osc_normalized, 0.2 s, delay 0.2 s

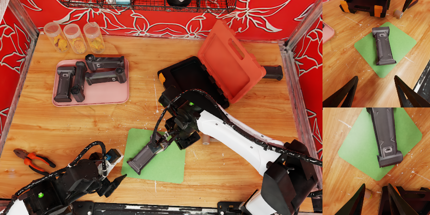R 228 -68 95, -3 13 -99, 84 55 5, 48. L 136 133 74, 47 -53 -70, -75 -66 0, 81. Camera -2 -4 852, 41 -1 -91, 0 -100 2

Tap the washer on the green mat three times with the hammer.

[0.038, -0.347, -0.011, 0.199, 0.072, -0.248, 0.17, -0.074, 0.000, -0.065, 0.010, 0.006, -0.032, -0.72]
